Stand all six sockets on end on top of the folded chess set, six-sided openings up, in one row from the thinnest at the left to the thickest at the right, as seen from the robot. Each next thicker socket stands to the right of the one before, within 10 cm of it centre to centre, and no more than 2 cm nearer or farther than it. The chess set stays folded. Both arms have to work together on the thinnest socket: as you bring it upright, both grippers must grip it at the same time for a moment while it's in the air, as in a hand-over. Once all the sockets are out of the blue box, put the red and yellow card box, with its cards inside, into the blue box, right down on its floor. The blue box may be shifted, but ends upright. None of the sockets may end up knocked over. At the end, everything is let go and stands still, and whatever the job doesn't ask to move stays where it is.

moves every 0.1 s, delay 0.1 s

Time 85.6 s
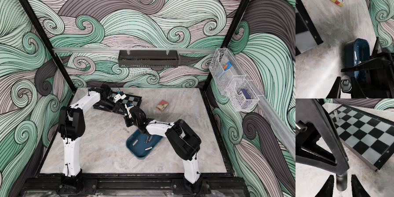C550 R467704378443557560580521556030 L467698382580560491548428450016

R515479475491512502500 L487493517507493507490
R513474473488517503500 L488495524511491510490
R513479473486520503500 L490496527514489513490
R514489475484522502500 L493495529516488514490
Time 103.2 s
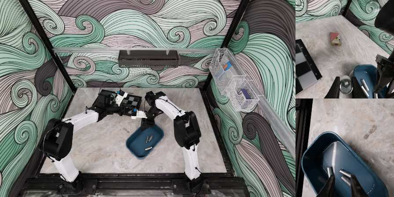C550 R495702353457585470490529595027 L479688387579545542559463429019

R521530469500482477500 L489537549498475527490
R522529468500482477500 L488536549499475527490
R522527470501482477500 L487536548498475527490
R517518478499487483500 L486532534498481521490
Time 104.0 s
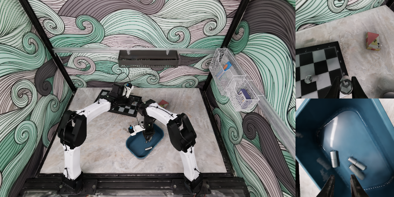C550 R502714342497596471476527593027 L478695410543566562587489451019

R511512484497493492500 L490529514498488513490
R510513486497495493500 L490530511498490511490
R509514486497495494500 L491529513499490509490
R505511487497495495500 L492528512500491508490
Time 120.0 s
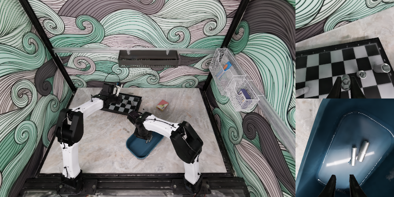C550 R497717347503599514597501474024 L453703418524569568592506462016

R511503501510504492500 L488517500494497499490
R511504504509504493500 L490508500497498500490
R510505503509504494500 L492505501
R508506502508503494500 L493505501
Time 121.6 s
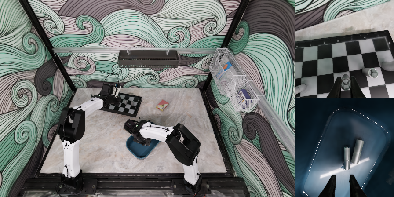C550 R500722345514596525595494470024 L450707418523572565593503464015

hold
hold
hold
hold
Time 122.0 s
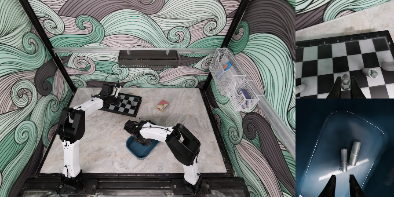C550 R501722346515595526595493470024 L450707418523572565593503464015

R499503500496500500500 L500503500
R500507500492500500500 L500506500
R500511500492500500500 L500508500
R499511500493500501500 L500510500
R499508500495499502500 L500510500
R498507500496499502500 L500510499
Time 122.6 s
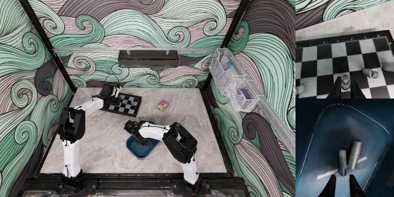C550 R501726345517596521595490469024 L450709419523572565593503464015

R498508500496499502500 L499511498
R499510500496499502500 L499512497
R500510499496499502500 L499513497
R500508499496498502500 L500512497
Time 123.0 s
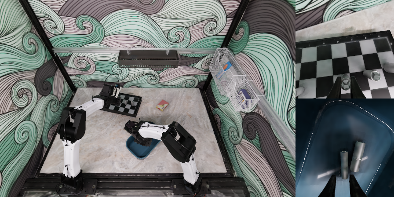C550 R501728346516597520595490469024 L450709419523572566593503464015

R500505498496498501500 L500510497
R500504498496499501500 L499509497
R500503498497499501500 L499508497
R500502499497499501500 L499508496
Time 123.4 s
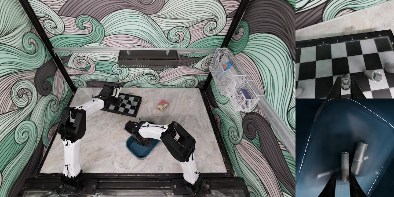C550 R501729345516597519595490469024 L450710419523572566593503464015

R500502499497499501500 L499507496
R501502499 L499504498
hold
hold
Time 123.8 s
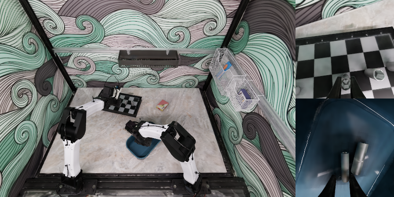C550 R501730345515597518595491470024 L450712419523572566593503464015

R500501499499500500476 L500500499500500500535
R500501499499500500476 L500500499499500500535
R501500499499500500490 L500500499499500500526
R501500499499500500490
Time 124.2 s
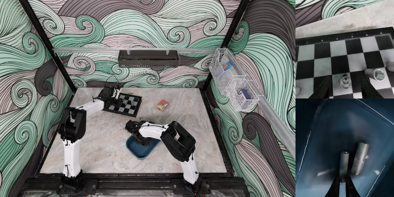C550 R501730345515597517595491470011 L450712419523572566593503464049

R500496499499500500490 L498494496
R500493499 L497489492
R500486499 L498479485498502495500
R499479500 L499470478498503491500
R496467504501497501490 L502462476498505484500
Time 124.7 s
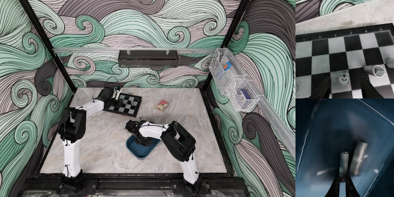C550 R502729344516598515595489471011 L450713415526574562592500462049

R493457509503495502490 L504459478499505479500
R490454515505487504490 L508464479499506476500
R489453520506481505490 L511471478497506475500
R488457524507476506490 L514472479497507474500
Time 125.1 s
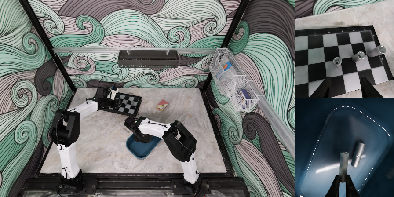C550 R499721348513598517597490479011 L450707408542570558589481458049

R487461526508473506490 L515467481498507473500
R485463526508471506490 L514463481500507472500
R482462528509470508490 L514461481500507472500
R479459529509469509490 L514460481500508472500
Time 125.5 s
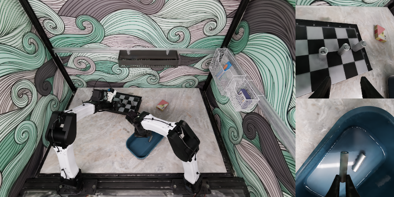C550 R497715354506598520600493504011 L453704402561560552579458456049

R478457530510469510490 L514460482500508473500
R477456530511469510490 L514461481500508473500
R477457529511469510490 L513461480500508473500
R477458529511469510490 L513460480501508472500
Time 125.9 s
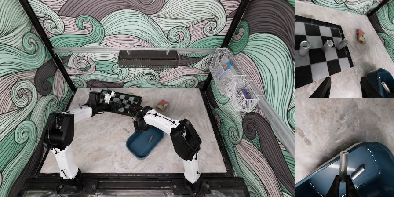C550 R494709361494597523595498531011 L457700396576546546564438454049

R477458529510469510490 L512459481501508472500
R477461529510469510490 L511458481501509473500
R477465527509469509490 L510456481502509473500
R479472524507469507490 L509457481502509473500
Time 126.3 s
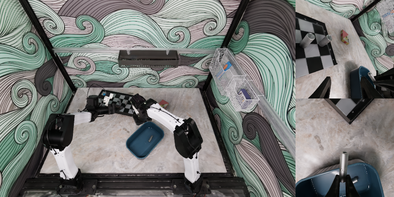C550 R489698370479594526583503556011 L460696390588526540544423454049

R480474522507468506490 L509459480501509473500
R480472521507468506490 L514463483501508475500
R480471520507468507490 L518469485500508476500
R481470519506469507490 L519475490500506483500
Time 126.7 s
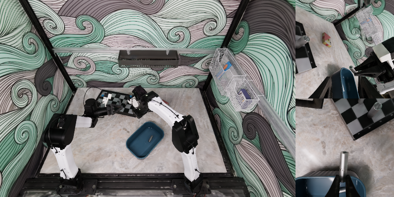C550 R485693378468592523564503577011 L462688386594504535521414454049

R482473516506470507490 L520477492502505488500
R486479509504477505490 L514479495503503493500
R490486500502484504490 L513484500502501496500
R493491495501490503490 L513491504
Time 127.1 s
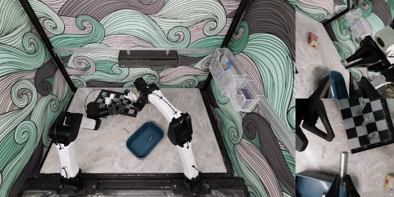C550 R482688384460590518545502589011 L467684384595496530511413452049

R493492495501494503490 L511493505
R492491498502496504490 L512494507
R492490499502498504490 L510495508
R492490500502498504490 L511496509
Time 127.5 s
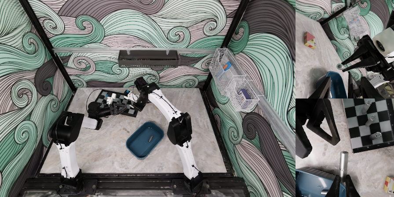C550 R482688383460590515542503591011 L470683383596495528510414451049

R493490500502499503490 L511497509
R494491501502499503490 L511498510
R495492501502499502490 L511498510
R496495500 L509498510
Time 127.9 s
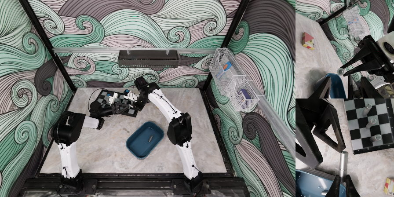C550 R481687383457589516541504591011 L473683384596495528509414451049

R497497500 L507498509
L504498508
L503498507
L503498507
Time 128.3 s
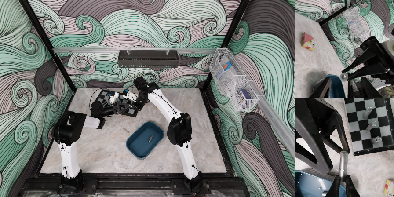C550 R480686383457589516540503591011 L474683385596495528510413451049

L503498506
L503498505
L502499503
L500500502
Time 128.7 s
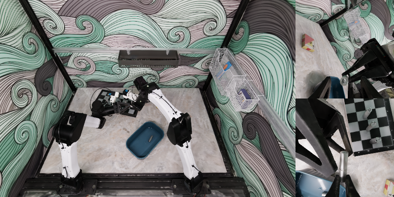C550 R480686383457589516540503591011 L475682386595494530510413452049

hold
hold
hold
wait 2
L498499502501500500460
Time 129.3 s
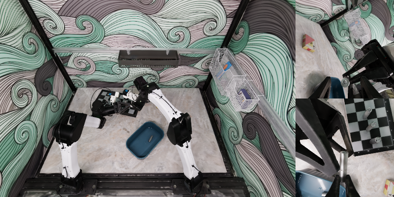C550 R480686383457589516540503591011 L475682386595495530510413452049

L497498505501500500460
L497498504501500500470
L497498502501501500488
L498499500500501500489
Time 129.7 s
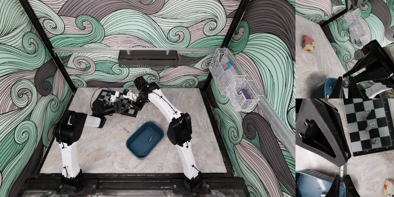C550 R480686383456588517541503591011 L475682387595494530510413452011

L499499500500501500489
L498499500500501500489
hold
hold
R500500498
R500501498
R501500498
R501501498
R501500498
R501500498
R501500498
R501500498
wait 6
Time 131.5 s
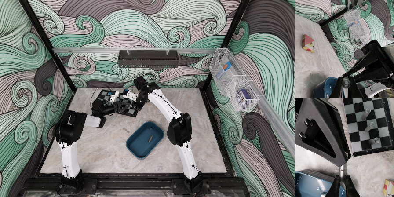C550 R480686383456588517541503591011 L475682387595495529510413452011

hold
R500500500500500500516
R500500500500500500516
R500499500500500500514 L500499500
R497497505 L503499498
R500491504503502502500 L498499496501500500490
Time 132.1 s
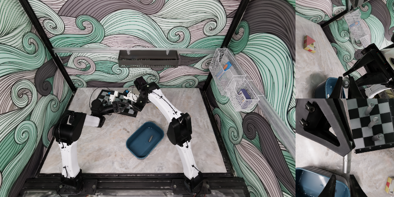C550 R481686382458590514540504591025 L473682388595495530510413452011

R505487501502504502500 L490499497502499501490
R510492495501512500500 L479496502503494504490
R515496489500520499500 L469493507505490508490
R517503486499526498500 L465488512507486511490
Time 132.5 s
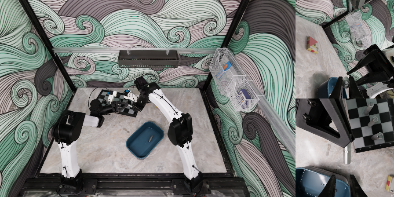C550 R484686379460591514546506589025 L468683390594497535515413452011

R513507490501530498500 L465481515509483513490
R511512495501532498500 L467486518508482515490
R512515497501533498500 L467494521506481517490
R514515498501534498500 L466501523504482519490
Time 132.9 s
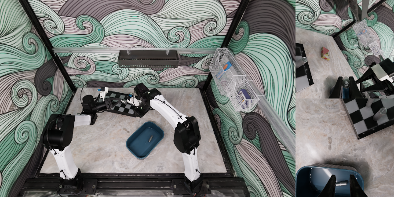C550 R487691372469593519566506575025 L457678395587504549533421448011

R515514497502534497500 L465503524504482521490
R515512496502534497500 L464503523504484523490
R515512495502534497500 L464503521505485524490
R516513494502535497500 L465505520504487526490
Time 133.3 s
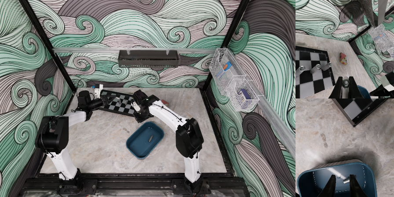C550 R491697367480595523584504554025 L446680403575518563556432453011

R518515493502535497500 L465508518502488527490
R518515493502535497500 L465510517501490527490
R518515492502535497500 L465514516500492528490
R518515492502535496500 L465520516498493528490
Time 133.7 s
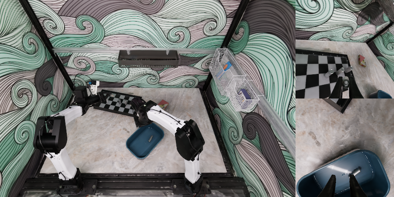C550 R494703362492597524596501528025 L436680410561533572576450458011

R519515491502535496500 L466527516496494529490
R520516490502534495500 L467536515492495528490
R523518487501534494500 L467541513490497528490
R524520486500534493500 L468541512490499527490
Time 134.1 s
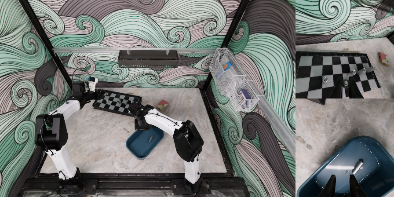C550 R497707358501597523600499500025 L426686417546548575589472464011

R524522485499534493500 L468541510490500526490
R524523486499533493500 L471539508490501524490
R523524487499530492500 L475536505491501521490
R522525488499526491500 L480531503491501518490
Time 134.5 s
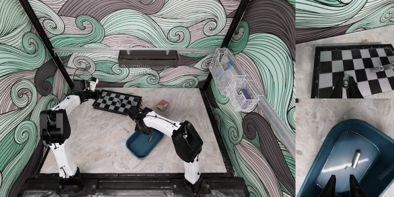C550 R501710354509598520596497472025 L417696423533562571593490465011

R519520492499518491500 L487521499493501512490
R518521494500514492500 L491518498495501509490
R517521496500511492500 L493517497496501506490
R517523496500510492500 L494517498496500505490
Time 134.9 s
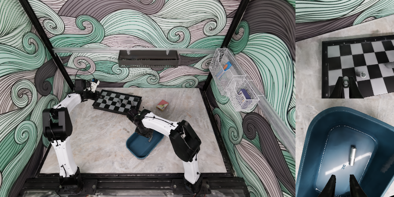C550 R503714351513598516591494460025 L414700423527568568593498464011

R515522498501508493500 L495518498496500504490
R514521498501507493500 L496516499497500504490
R513519499502507494500 L496513499498500503490
R512519499502507494500 L496513500498500503490
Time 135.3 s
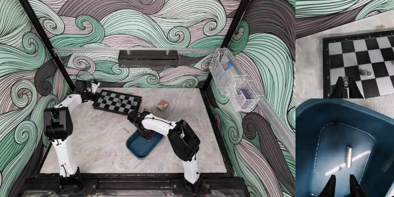C550 R504717350515598514589493455025 L413704423525570566593501464011

R513519499502506493500 L496513500498500503490
R512517500502505493500 L497511500498500502490
R512514501502504493500 L498507500
R512512501502503494500 L498504500
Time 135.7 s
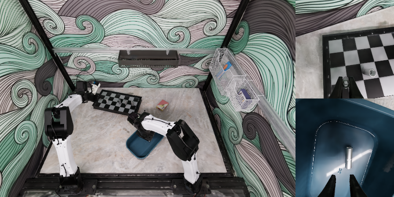C550 R504719350516598514588493453025 L412707423525572565593501463011

R513511501502503494500 L499502500
R513511500501503493500 L499502500
R513510501501503493500 L499502500
R511508501501502494500 L499502500
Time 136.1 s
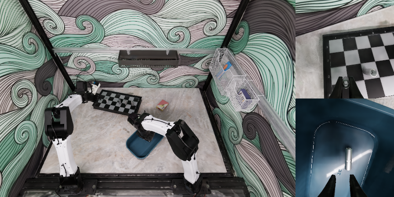C550 R505721350518597514587491452025 L412707423524572565593502464011

R509505500501502496500
R505502500
R502500501
hold
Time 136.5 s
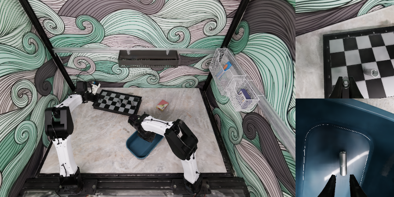C550 R507722350522596515586488450025 L412707423524572565593502464011

hold
hold
R500505500 L501504499
R500510499500499502500 L501507499
R501510499 L500507499
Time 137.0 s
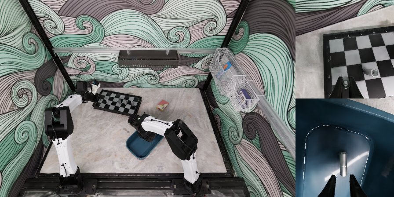C550 R507723350522596515586488450025 L412707423524572565593502464011

R500510500 L500509499
R497507502 L500509499
R497509501 L500510499
R499510500 L501511499
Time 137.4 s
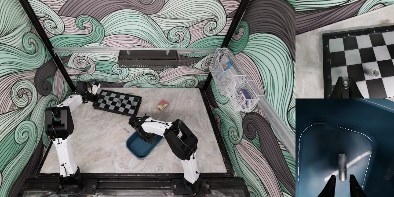C550 R508726350521597516586490450025 L411708424524572565593502464011

R500511499 L501513498
R499511499 L501513498
R498509500 L501512498
R498506500 L501509498
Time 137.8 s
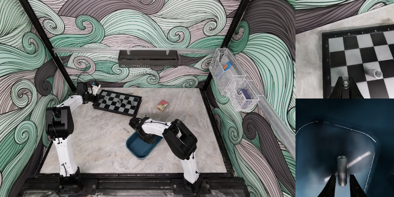C550 R508729349521597516586490450025 L411710424524572565593502464011

R499504500 L501507498
R499502500 L501507498
R500502499 L501507498
R500502499 L501506498
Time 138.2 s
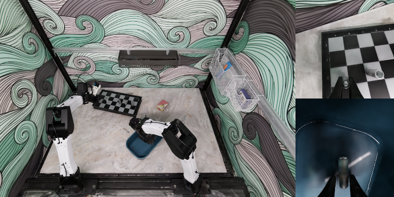C550 R508729350520597516586490450025 L412711423524572565593502464011

R500502499 L501503499
R499501499
R499501499
hold
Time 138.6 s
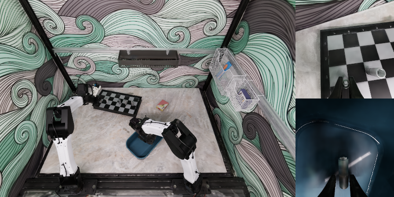C550 R508729350520597516586490450025 L412712423524572565593502464011

hold
hold
hold
hold
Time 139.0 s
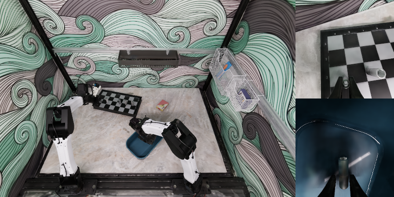C550 R508729350520597516587490451025 L412712423524572565593502464011

R499501499500500501475 L500499500500500500539
R499500499500500501475 L500499500500500500539
R500500499500500500487 L500499500500500500528
R501500499500500500487
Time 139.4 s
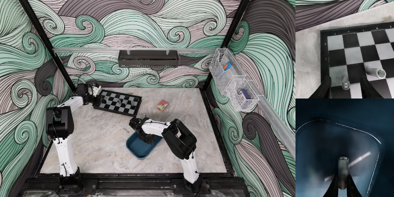C550 R507730350520597516587490451015 L412712423524572565593502464049

R500496499500500500487 L499493498
R500493499 L499486495
R500486500 L499475491
R499479500 L499464486499501499500
R497468503501499500490 L509459482497504495500
R494457508504497501490 L519455481496507492500
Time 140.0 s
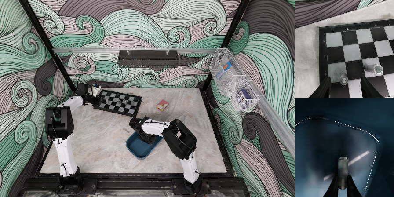C550 R508728348521597513587488452015 L412710420524574562593500463049

R490452517509491502490 L530461481494510488500
R488449523512486503490 L537467479492512486500
R486451529516482503490 L542473476490513484500
R485453534518479502490 L547476475490514483500
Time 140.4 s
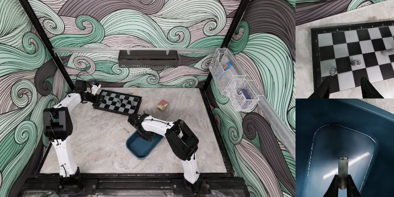C550 R504719352516597519592492461015 L418704416536576555590488458049

R484457537520478502490 L550478475489515482500
R481458541522477504490 L550482475488515482500
R479458542523477505490 L549485475487514482500
R478458544524476505490 L548491474486514481500
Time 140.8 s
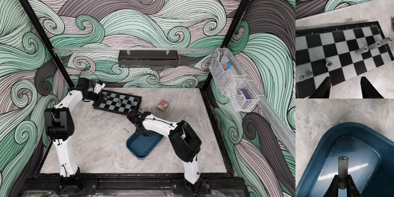C550 R500714359509594532598497482015 L430698412552573544581473448049

R479461543524477505490 L548496472484514481500
R479464542523477505490 L547495472484514481500
R479466540523477505490 L547491472485514481500
R477465540523476506490 L547488472485514481500
